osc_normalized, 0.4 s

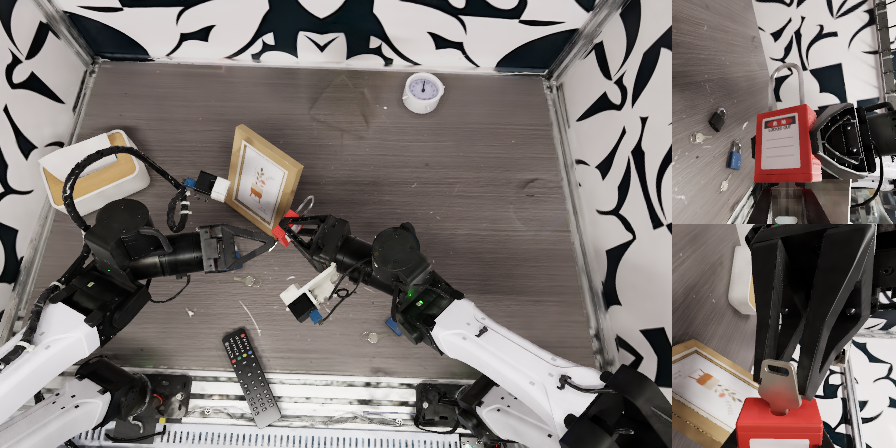R 255 20 212, 41 90 -14, 7 12 99, 38. L 232 58 214, 24 -95 -21, -21 -27 94, 20. Camera 66 -47 777, 34 0 -94, 3 -100 1

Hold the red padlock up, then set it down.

[0.008, -0.003, 0.001, -0.130, 0.092, -0.002, 1.00, -0.012, -0.010, 0.011, 0.276, -0.224, 0.015, 0.85]
